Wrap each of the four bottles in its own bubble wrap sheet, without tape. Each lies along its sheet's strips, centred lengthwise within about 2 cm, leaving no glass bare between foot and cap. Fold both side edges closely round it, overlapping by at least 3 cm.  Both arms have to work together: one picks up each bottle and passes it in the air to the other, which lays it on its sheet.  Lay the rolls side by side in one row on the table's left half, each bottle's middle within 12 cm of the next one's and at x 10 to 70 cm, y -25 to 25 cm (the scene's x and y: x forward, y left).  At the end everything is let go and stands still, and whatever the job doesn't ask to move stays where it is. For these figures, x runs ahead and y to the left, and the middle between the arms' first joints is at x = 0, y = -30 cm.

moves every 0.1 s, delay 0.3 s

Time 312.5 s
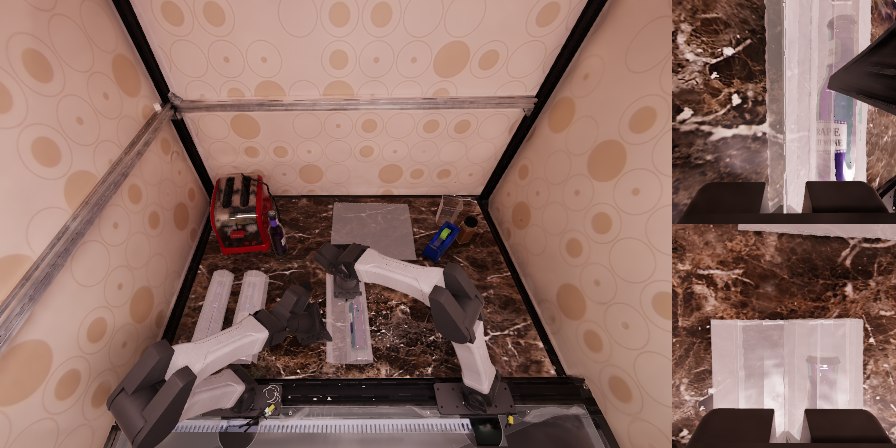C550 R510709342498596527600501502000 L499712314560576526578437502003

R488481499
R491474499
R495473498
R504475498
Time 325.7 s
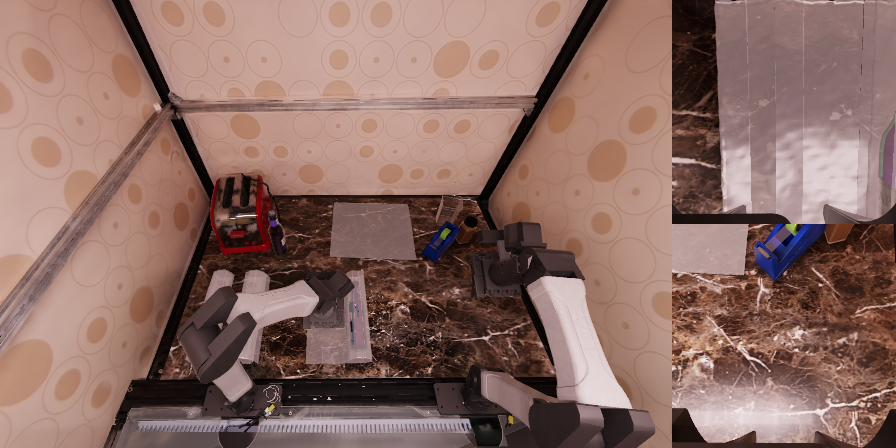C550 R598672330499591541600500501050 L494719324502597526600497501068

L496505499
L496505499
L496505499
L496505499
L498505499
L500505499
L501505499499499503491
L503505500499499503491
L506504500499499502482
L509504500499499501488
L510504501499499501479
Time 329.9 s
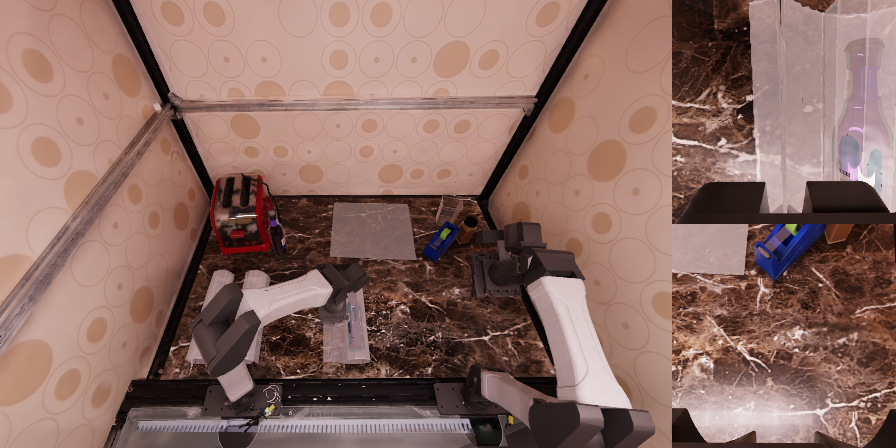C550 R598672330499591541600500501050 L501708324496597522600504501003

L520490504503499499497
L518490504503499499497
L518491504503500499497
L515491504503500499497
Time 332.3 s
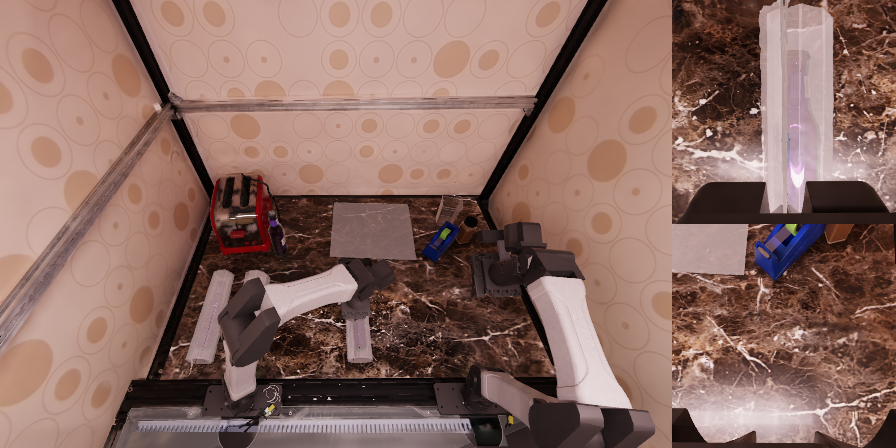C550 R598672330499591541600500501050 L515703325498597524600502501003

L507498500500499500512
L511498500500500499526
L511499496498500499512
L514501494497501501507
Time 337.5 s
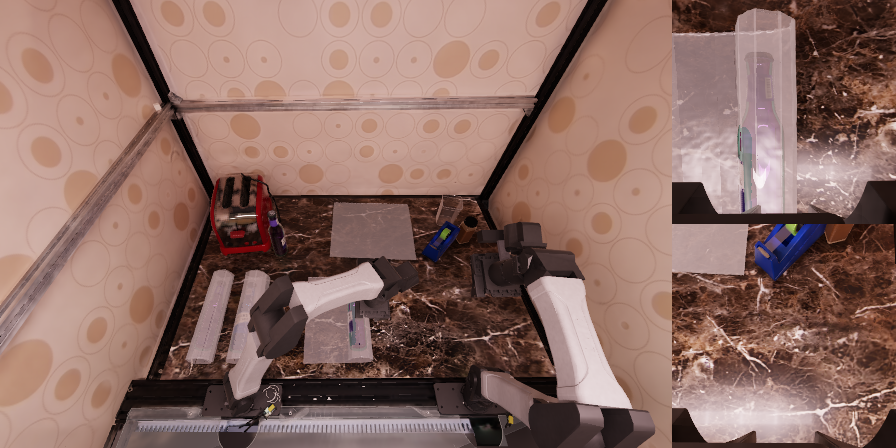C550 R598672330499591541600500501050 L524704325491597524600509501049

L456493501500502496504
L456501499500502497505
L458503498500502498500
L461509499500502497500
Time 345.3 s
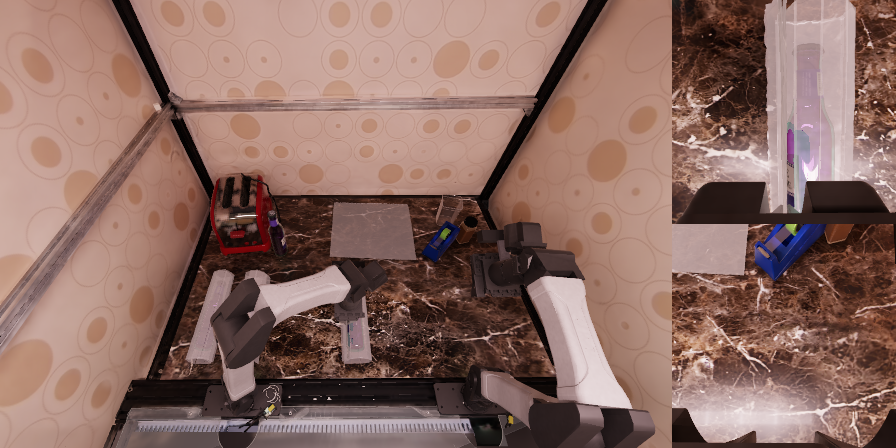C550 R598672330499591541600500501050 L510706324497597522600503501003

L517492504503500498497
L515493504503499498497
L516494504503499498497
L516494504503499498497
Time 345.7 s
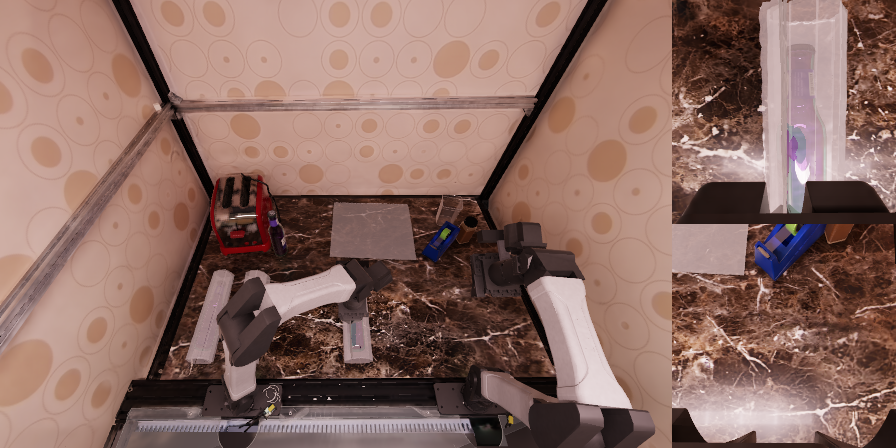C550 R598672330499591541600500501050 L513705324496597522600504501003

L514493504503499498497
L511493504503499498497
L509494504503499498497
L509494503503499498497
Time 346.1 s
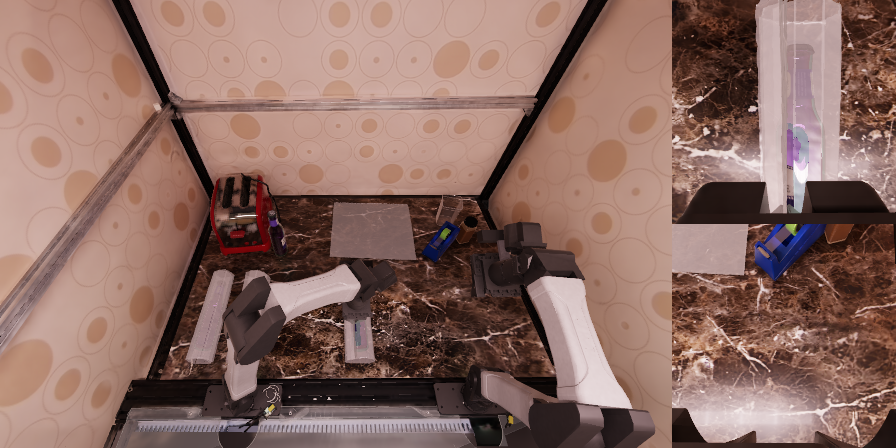C550 R598672330499591541600500501050 L516705324496597522600504501003

L508494503503499498497
L508494503503499498497
L507494503503500499497
L505495503
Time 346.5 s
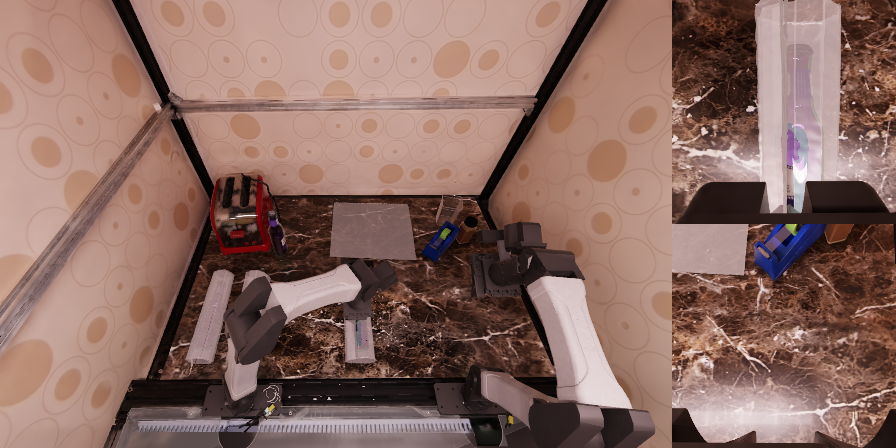C550 R598672330499591541600500501050 L516705324497597522600503501003

L502497503
L499499503
L498499503
L498499503
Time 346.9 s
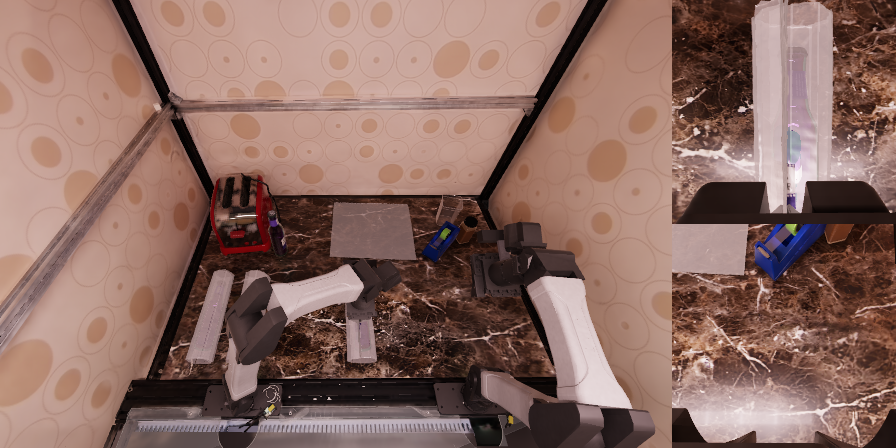C550 R598672330499591541600500501050 L519704324498597524600501501003

L499499502
L499500502
hold
hold
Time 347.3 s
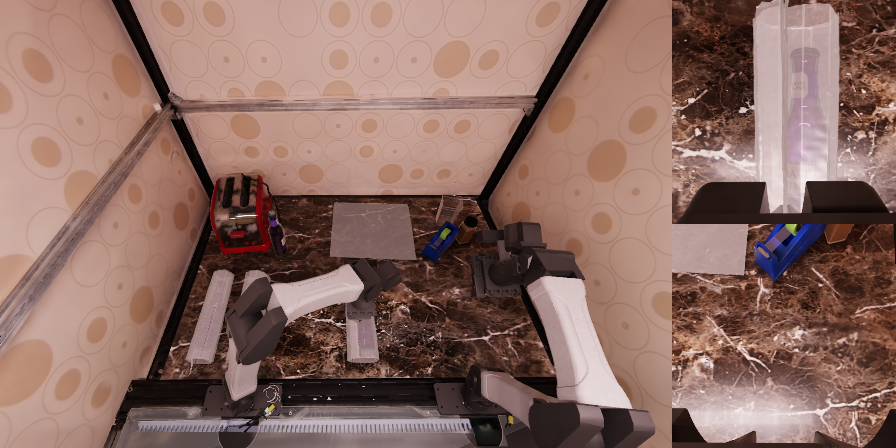C550 R598672330499591541600500501050 L518704324498597524600502501003

hold
R487508504498500506488
R474515508496499511488
R463521511494499516500
R457525509493499519491
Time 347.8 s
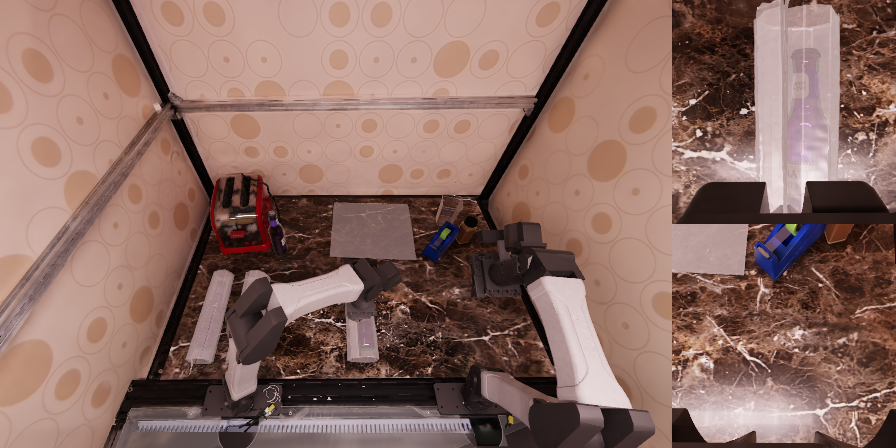C550 R598672330499591541600500501045 L518704325497597525600502501003

R455524509493500520488
R455523507493500520500
R454523507492500520490
R454523506491499521487
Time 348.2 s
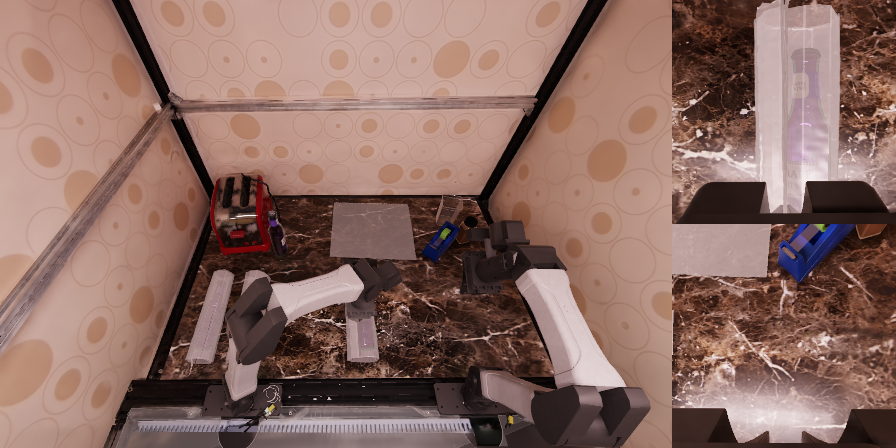C550 R589678334488592538599512503026 L518704325497597525600502501003

R454523506491499521500
R454522504491499521493
R453522503490499520491
R454521502490499520500
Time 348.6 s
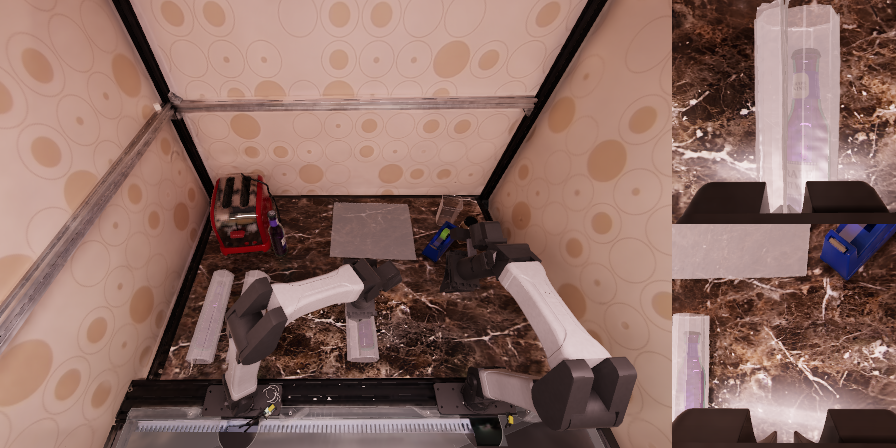C550 R576685339471589534595530503015 L518704325497597525600502501003

R456524500490500521496
R457525497490500522495
R463523493490500520500
R464525489490499520500
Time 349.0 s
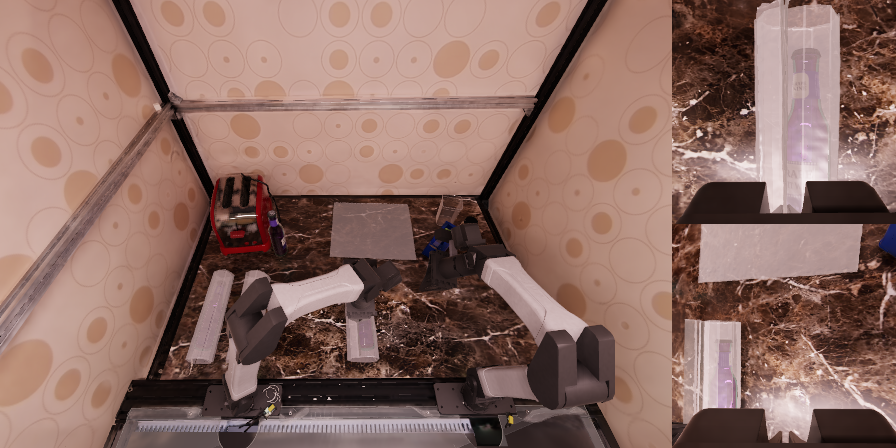C550 R563692344454583530588547504002 L518704325497597525600502501003

R464527489492499521500
R469524487491499519500
R469525483489499519500
R467525486491499519500
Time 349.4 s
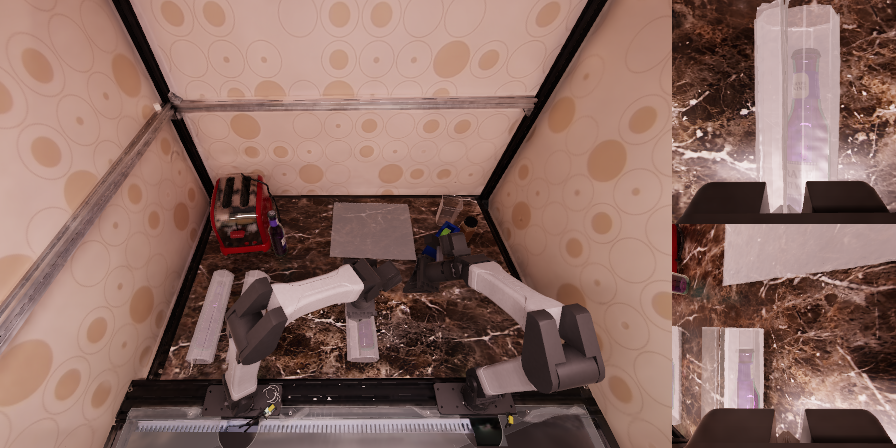C550 R553700346438573530577564504000 L518704325497597525600502501003

R473519485490499515500
R476515481488499510500
R476509487491499507500
R477506490493499504500
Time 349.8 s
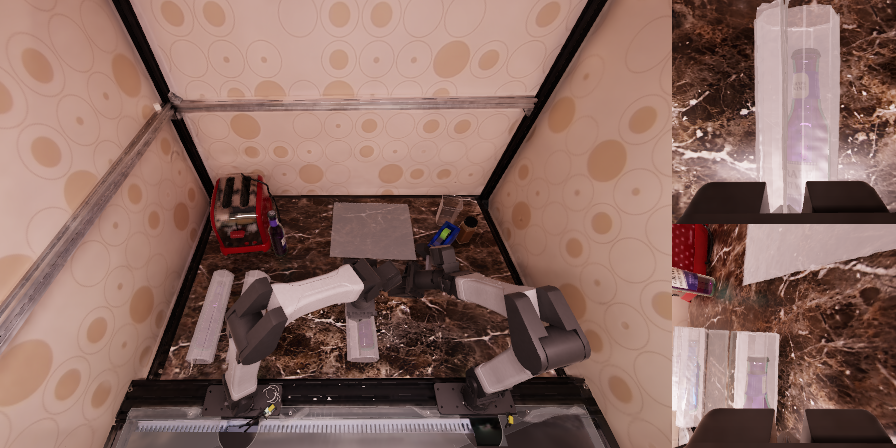C550 R543709346426560529564577505000 L518704325497597525600502501003

R481506489493500502500
R486503492494501501500
R490503495495502500500
R493503496496502499500
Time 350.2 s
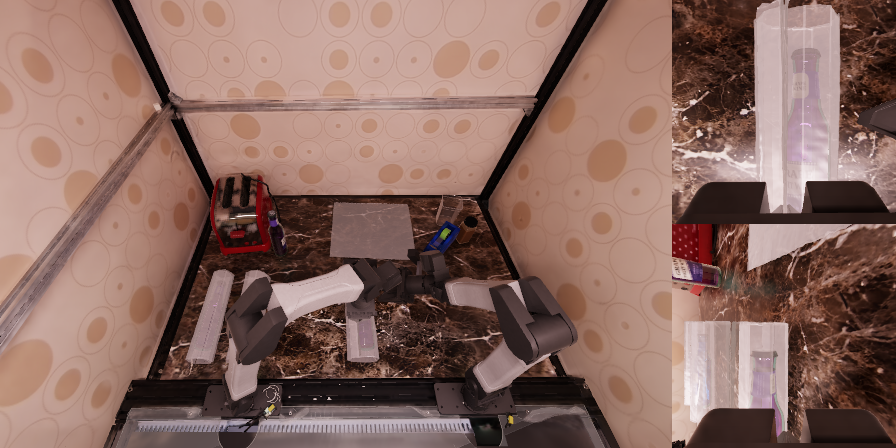C550 R536711344421556525558581503000 L518704325497597525600502501003

R493502498497502499500
R493501499497501499500
R493499500
R492497501
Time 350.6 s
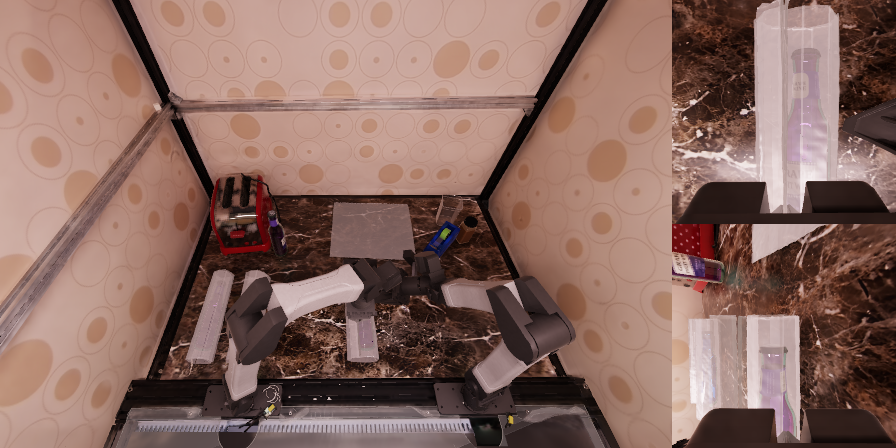C550 R532710343420556524557582501000 L518704325497597525600502501003

R492496502
R491494503
R491493504
R490491504
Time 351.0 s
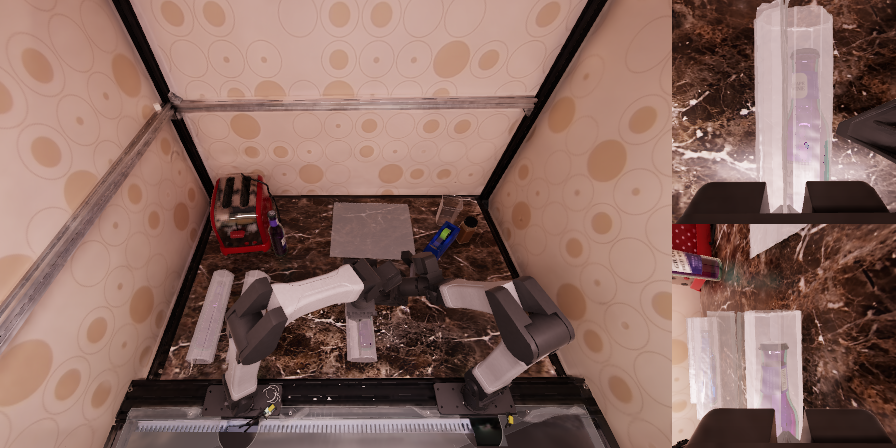C550 R531710342421557523558582499000 L518704325497597525600502501003

R490491504
R492491504
R494492505
R495492504
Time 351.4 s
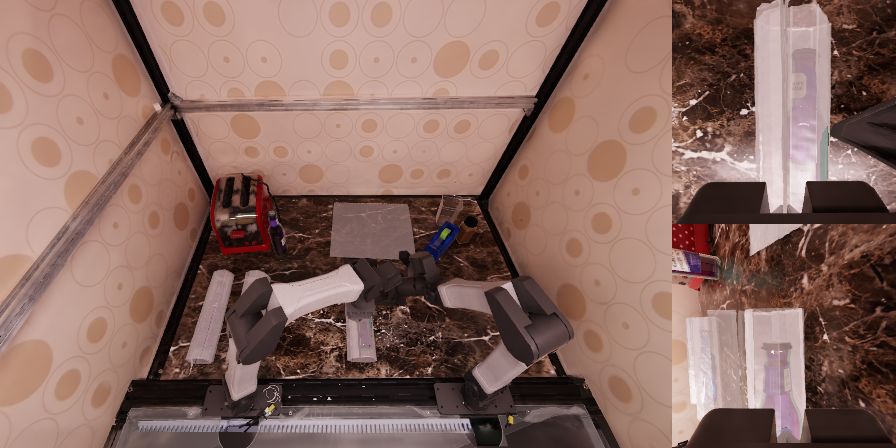C550 R530710341421557522558581498000 L518704325497597525600502501003

R495492504
R495492505
R495493504
R497495504
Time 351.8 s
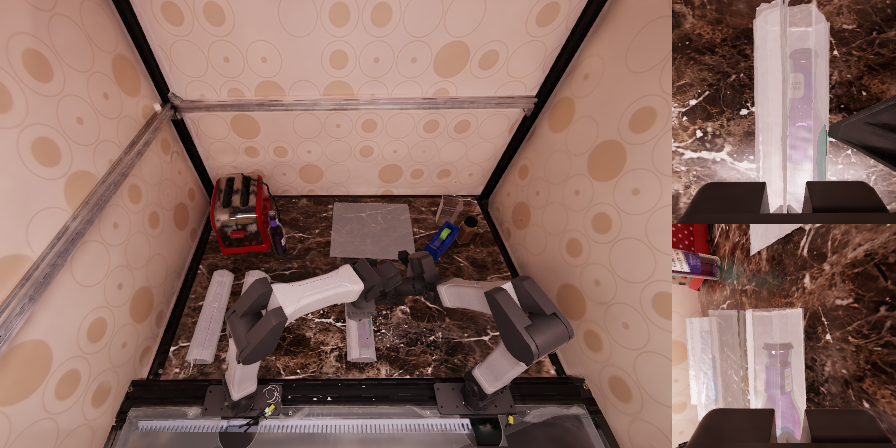C550 R529710341421558522559581497000 L518704325497597525600502501003

R499497502
R500498501
R500498501
hold
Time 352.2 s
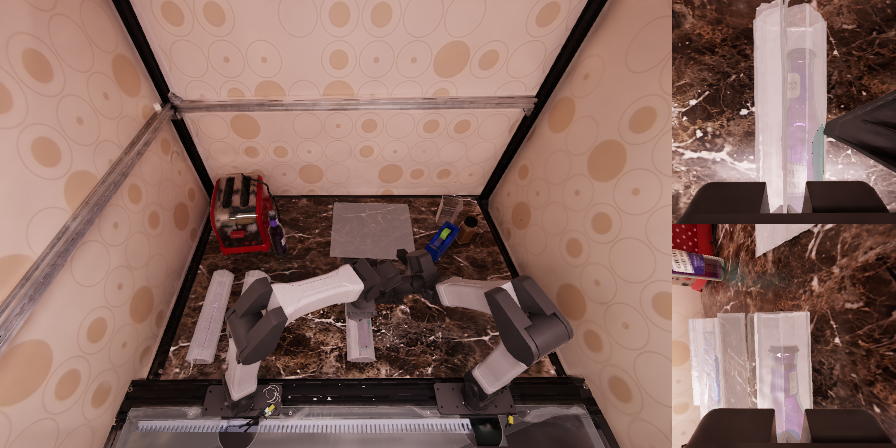C550 R528709342421557523558581498000 L518704325497597525600502501003

hold
hold
hold
hold
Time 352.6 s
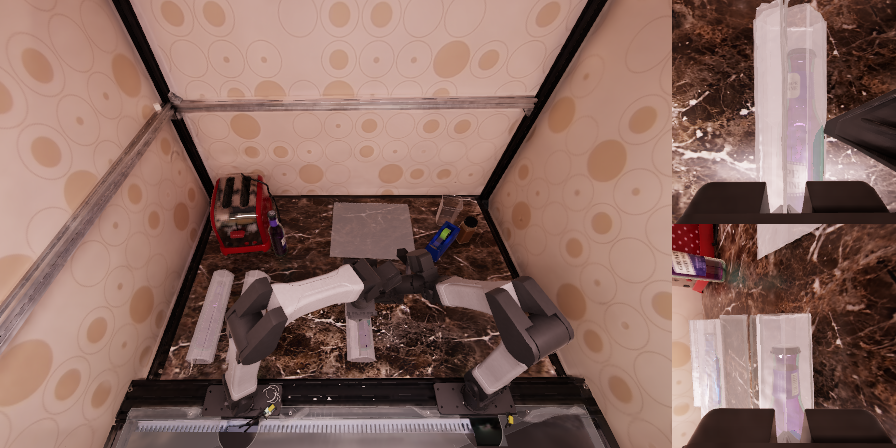C550 R528708342421557523558581498000 L518704325497597525600502501003

R498500500
R497500500
R495500500
R494500500
R494500500
R494500500
R493501500
R493501500
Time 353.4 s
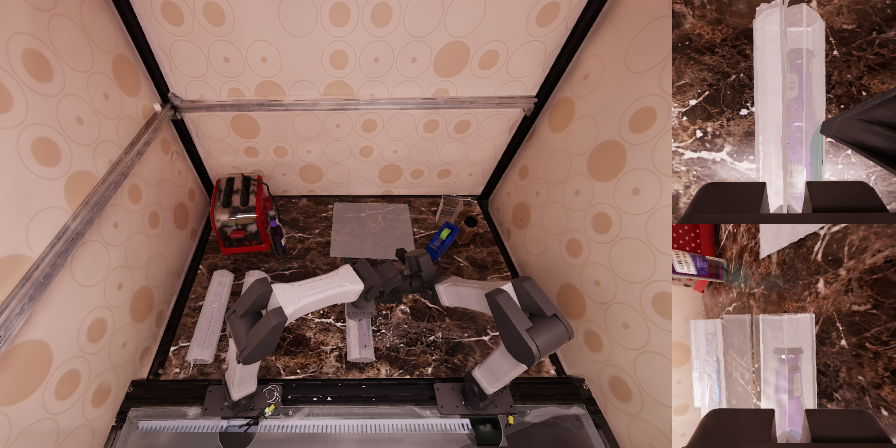C550 R527708342421557523558581499000 L518704325497597525600502501003

R495502500
R497503500
R497503500
R497503500
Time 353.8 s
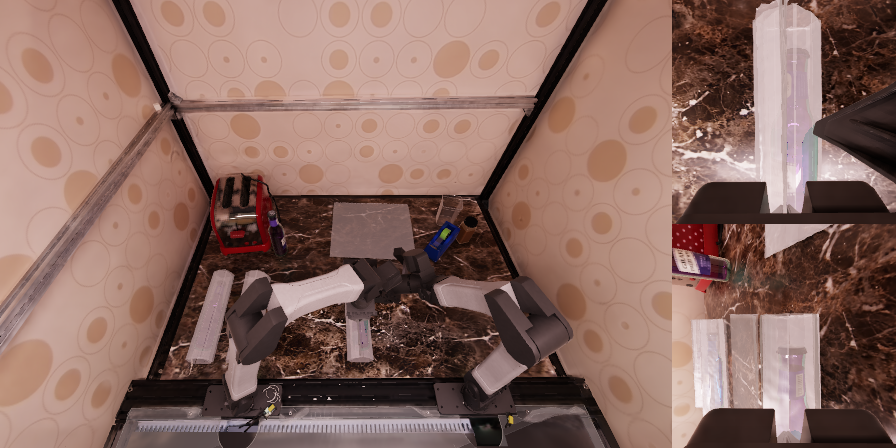C550 R525707342421557524558581499000 L518704325497597525600502501003

R498503500
R498503500
R499503499
R499503499
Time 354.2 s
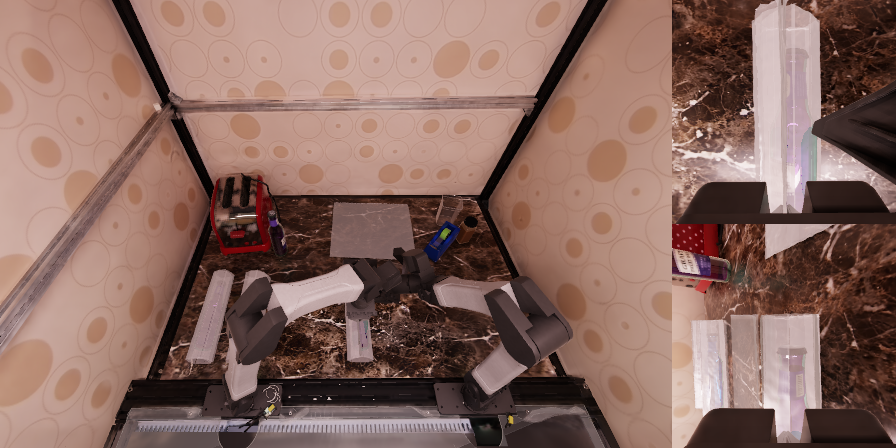C550 R525707343421557524558581499000 L518704325497597525600502501003

R500503499
R500503499
R501502498
R501502498
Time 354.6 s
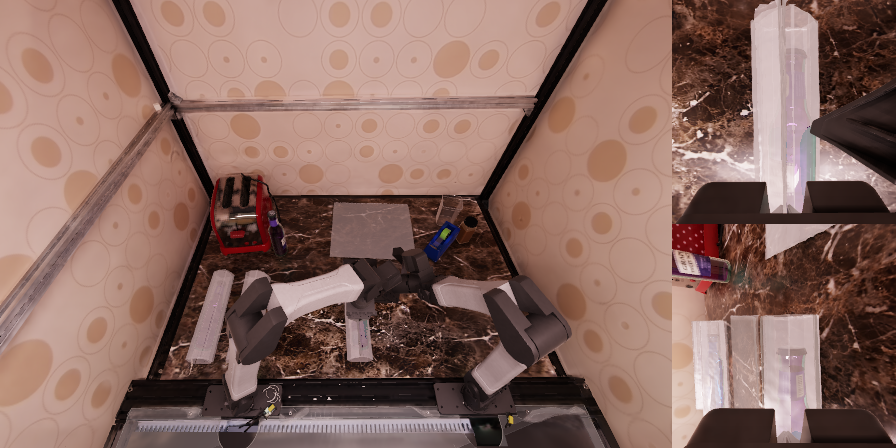C550 R524707343421557524558581499000 L518704325497597525600502501003

R501501499
R501501498
R501501498
R501501499
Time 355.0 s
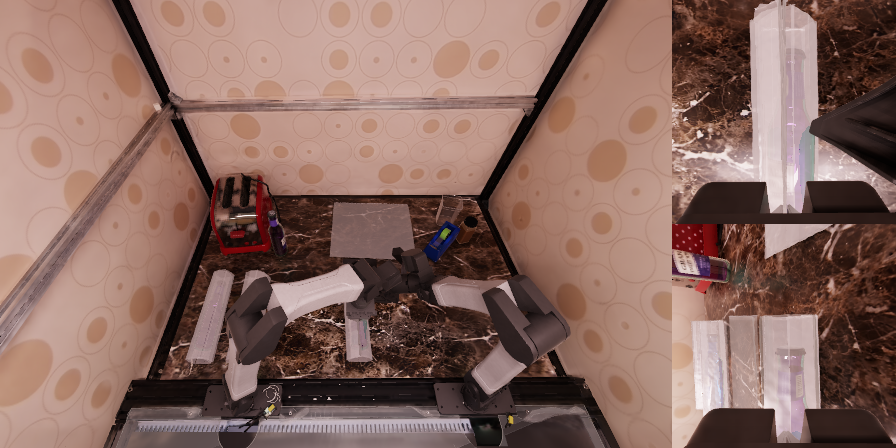C550 R524707343421557524558581498000 L518704325497597525600503501003

R501501499
R501501498
R501501499
R508500499
R514499499
R521496499500500499500
R526491500502500499500
R532480502504500494500
R535471503506499490500
R528469509510498491500
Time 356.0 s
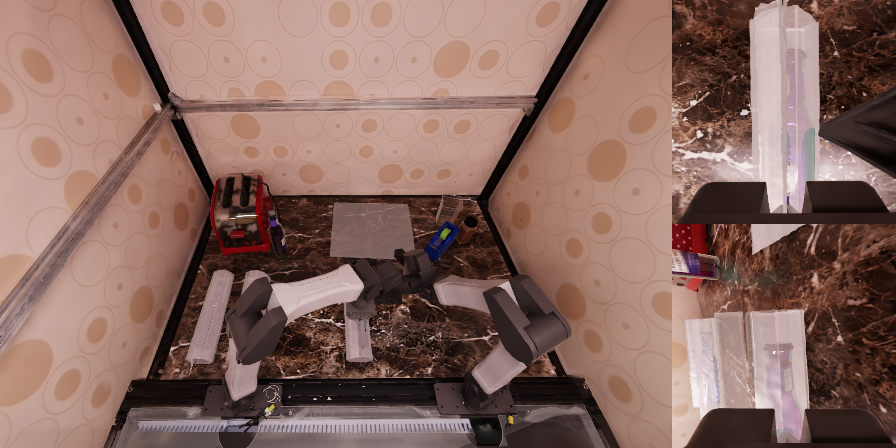C550 R528709342423560521560580495000 L518704325497597525600502501003

R528465517514498489500 L501500500
R534467515512499485500 L503500500
R535470514512499485500 L504500500
R538471515514500484514 L505500500
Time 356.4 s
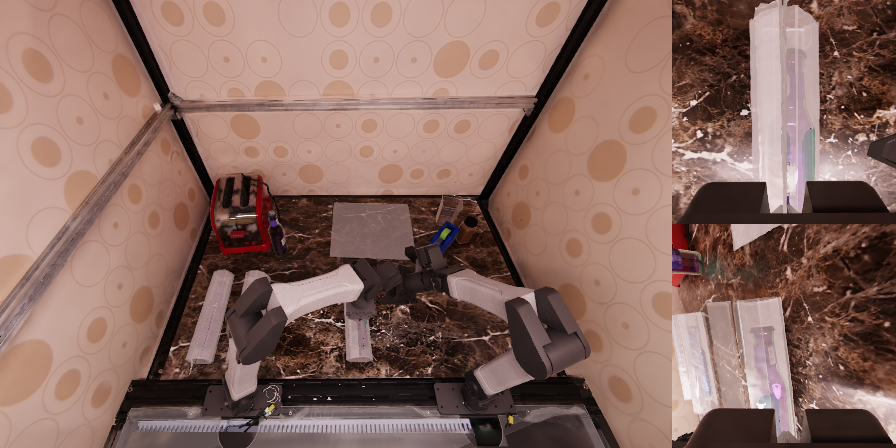C550 R537703339429568516568573491000 L518704325497597525600502501003

R542473511514500482508 L507500500
R543474508513500482506 L508499500
R545475507514500482505 L508498500
R547477504514501482515 L507497500
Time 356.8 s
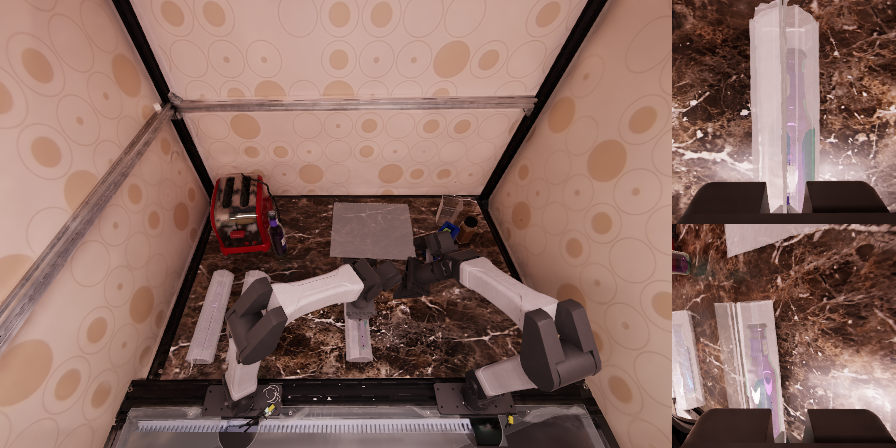C550 R547695339439578516578562494007 L518704325497597525600503501003

R549478500514501481500 L506497500
R537482503512501486500 L506497500
R537482502511500486512 L505498500
R542482499510501484512 L504498500
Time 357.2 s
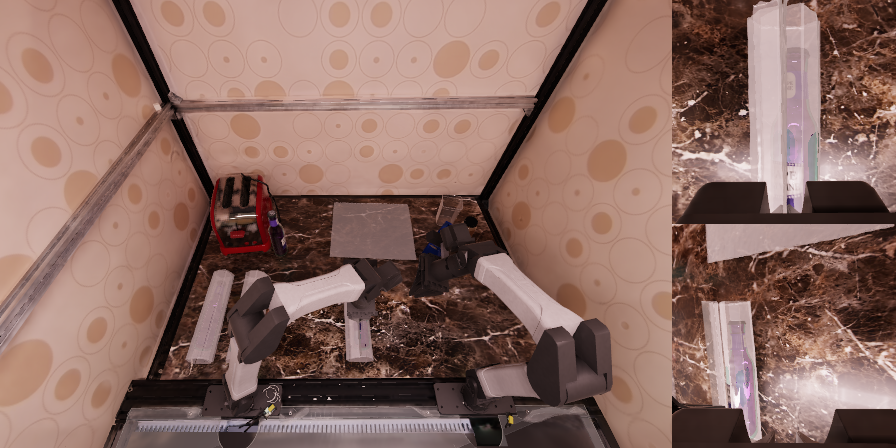C550 R559689337453586520587549497017 L519704325497597525600503501003

R548479496511501482505 L502499500
R537481500511501486500
R538481499511501485511
R542481495509501484512
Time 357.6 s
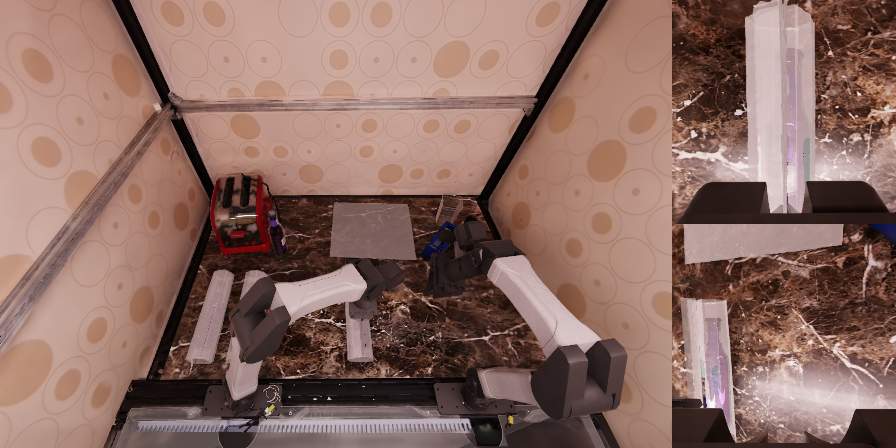C550 R569685335464590525593537499028 L520704325498597525600502501003

R546479494509501482505
R537480498510500485500
R533483497509500486511
R531485495507501488512
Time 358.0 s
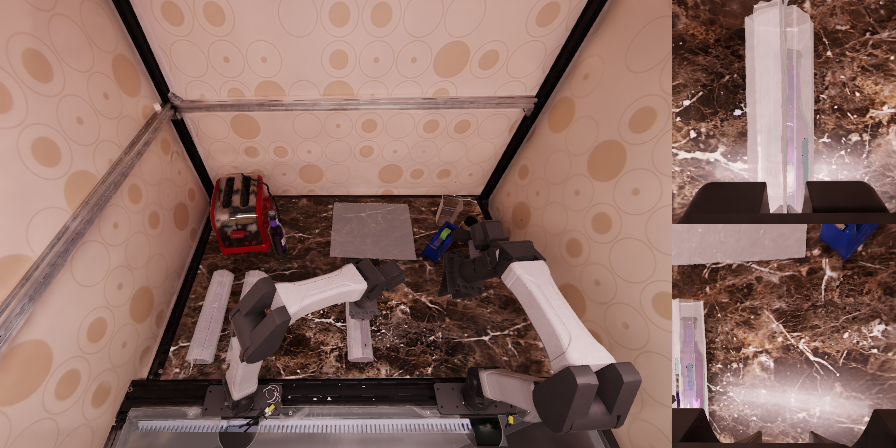C550 R579680333476592530597525500040 L520704325498597525600502501003

R530485495506501488505
R527486497506501489500
R523487497506501491500
R520488496505501492500
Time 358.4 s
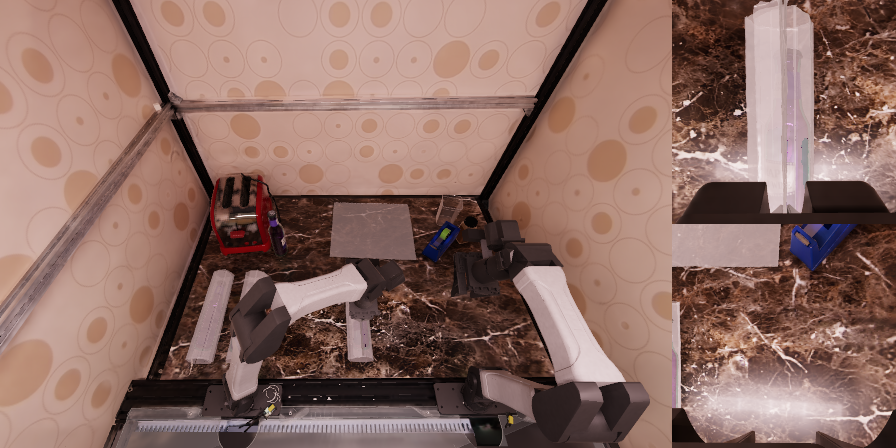C550 R588676332486593534599514502051 L520704325498597525600502501003

R518488496505501493500
R517488497505501493500
R517489497505501493500
R517489496505501493500
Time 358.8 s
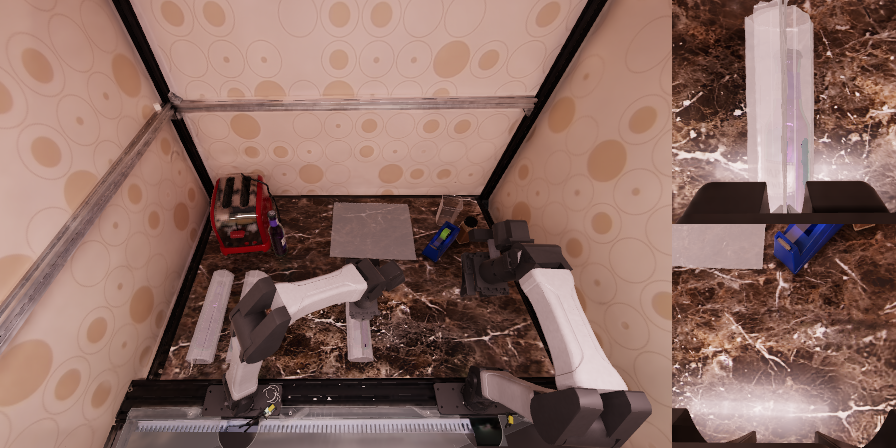C550 R592675331492593536600508502050 L520704325498597525600502501003

R514490496504502494500
R511491497504502495500
R509491498504502496500
R508492498504501497500
